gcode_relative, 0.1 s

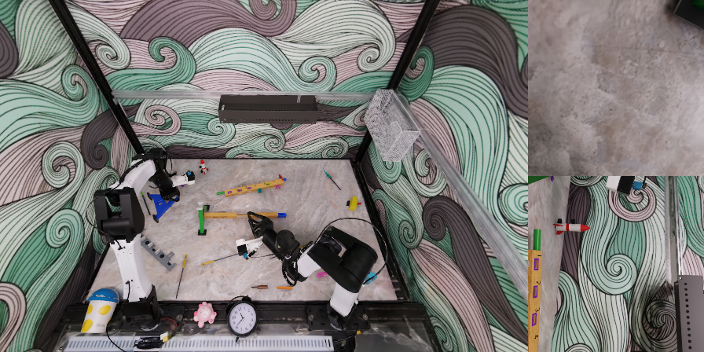R 293 -12 161, 75 66 0, -3 4 100, 49. L 442 319 87, 10 -14 -99, -88 -47 -3, 34. Camera -134 -53 896, 65 -1 -76, 0 -100 1

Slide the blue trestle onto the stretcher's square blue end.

T1 G91 G1 X-0.6 Y5.8 Z-1.5 A-0.1 B-0.6 C3.6 S46.0
T2 G91 G1 X-13.2 Y3.2 Z4.9 A0.8 B0.1 C-3.8 S0.0
